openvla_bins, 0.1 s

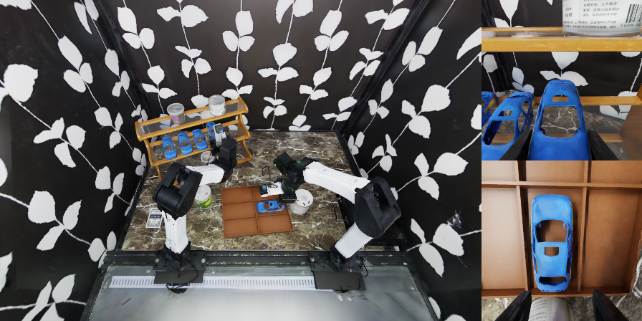R 170 165 869, -21 59 78, -11 -81 58, 57. L -114 -112 917, -39 -67 63, 92 -30 25, 50. Camera 873, 1 -61 -79

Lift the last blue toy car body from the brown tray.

128 129 128 128 128 128 158 127 128 129 128 128 128 19
